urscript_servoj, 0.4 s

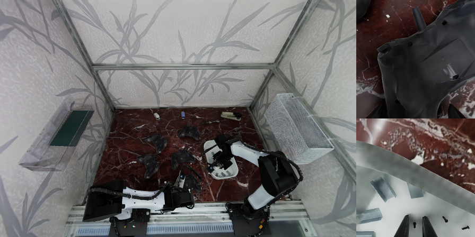R joints 19 97 53 -48 -7 -106, 240 -194 19, -7 11 -99, 82 58 1, 14. L joints -82 83 34 -25 -25 -55, 104 56 23, 45 -19 -87, -39 -92 0, 71. Camera -82 64 912, 62 -2 -79, -2 -100 0
servoj([0.3367, 1.6996, 0.9279, -0.8364, -0.1259, -1.8537]) # right
rq_move(217) # right
servoj([-1.4282, 1.4499, 0.5986, -0.4335, -0.4439, -0.9657]) # left
rq_move(60) # left

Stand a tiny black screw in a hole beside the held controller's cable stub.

servoj([0.3367, 1.7114, 0.9280, -0.8365, -0.1259, -1.8537]) # right
rq_move(221) # right
servoj([-1.4288, 1.4499, 0.5978, -0.4324, -0.4469, -0.9649]) # left
rq_move(224) # left
